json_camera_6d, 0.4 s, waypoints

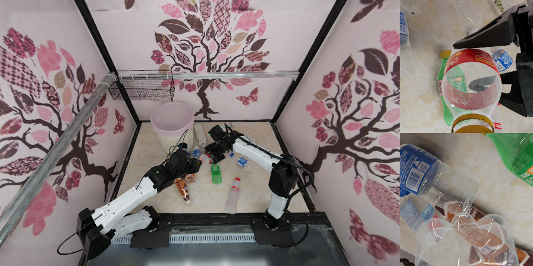R 54 143 839, -41 51 76, 50 82 -28, 58. L -13 156 742, 56 -5 83, 79 -28 -55, 29. Camera 897, -1 -64 -77
{"right": {"position": [0.054, 0.143, 0.839], "rotation": [0.766, -0.258, 0.589, 0.495, 0.821, -0.285], "gripper": 0.058}, "left": {"position": [-0.013, 0.156, 0.742], "rotation": [-0.259, -0.958, 0.120, 0.787, -0.281, -0.549], "gripper": 0.029}}

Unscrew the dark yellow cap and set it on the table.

{"right": {"position": [0.053, 0.142, 0.838], "rotation": [0.760, -0.263, 0.594, 0.501, 0.820, -0.278], "gripper": 0.048}, "left": {"position": [-0.021, 0.154, 0.732], "rotation": [-0.261, -0.959, 0.111, 0.791, -0.278, -0.546], "gripper": 0.018}}
